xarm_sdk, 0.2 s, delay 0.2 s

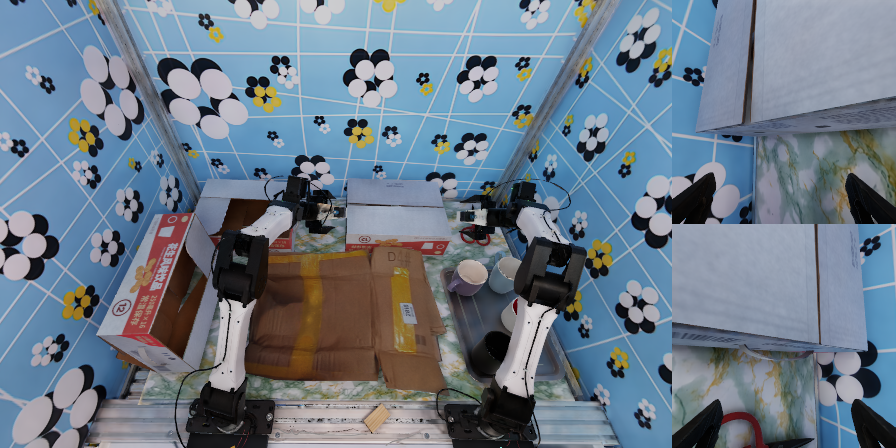R 566 -356 115, 55 57 -62, 75 -1 66, 92. L 572 83 117, 49 -65 -59, -76 2 -65, 92. Camera -124 62 886, 64 1 -76, 2 -100 1
right.set_servo_cartesian([565.9, -356.3, 114.8, 133.1, -25.8, 114.0])
right.set_gripper_position(844)
left.set_servo_cartesian([571.8, 82.9, 116.8, -132.2, -28.6, -119.6])
left.set_gripper_position(846)

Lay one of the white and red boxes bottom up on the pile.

right.set_servo_cartesian([578.1, -348.7, 101.1, 132.9, -25.8, 113.8])
right.set_gripper_position(850)
left.set_servo_cartesian([581.1, 76.4, 102.3, -132.3, -28.5, -119.5])
left.set_gripper_position(850)
